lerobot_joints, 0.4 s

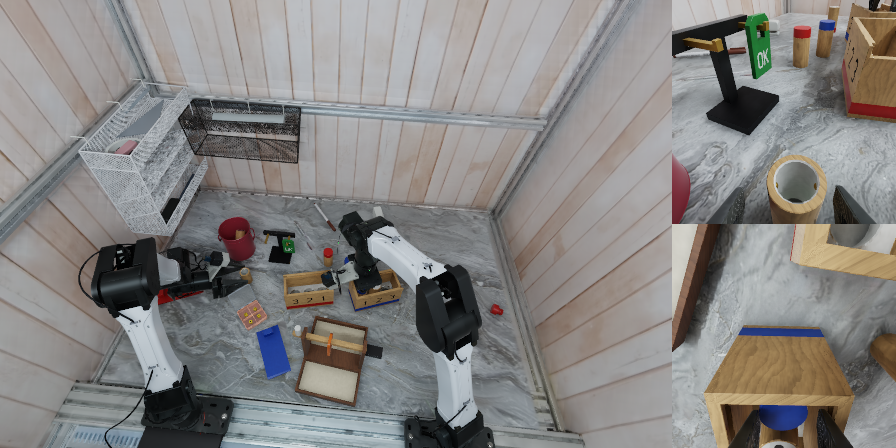R joints 33 120 100 -68 1 -78, 342 -88 87, 2 0 -100, 94 35 2, 35. L joints 22 122 54 -8 76 75, 369 274 35, 41 -88 -25, -91 -42 0, 54. Camera -106 -41 880, 64 4 -77, 9 -100 2
{"right_j1.pos": 32.8, "right_j2.pos": 119.8, "right_j3.pos": 99.8, "right_j4.pos": -68.5, "right_j5.pos": 1.1, "right_j6.pos": -78.1, "right_grip.pos": 37, "left_j1.pos": 21.8, "left_j2.pos": 121.8, "left_j3.pos": 53.9, "left_j4.pos": -7.7, "left_j5.pos": 75.7, "left_j6.pos": 75.3, "left_grip.pos": 59}

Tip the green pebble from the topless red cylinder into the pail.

{"right_j1.pos": 32.7, "right_j2.pos": 118.9, "right_j3.pos": 103.1, "right_j4.pos": -72.9, "right_j5.pos": 0.8, "right_j6.pos": -76.0, "right_grip.pos": 38, "left_j1.pos": 21.8, "left_j2.pos": 121.8, "left_j3.pos": 54.2, "left_j4.pos": -7.7, "left_j5.pos": 75.7, "left_j6.pos": 75.7, "left_grip.pos": 59}
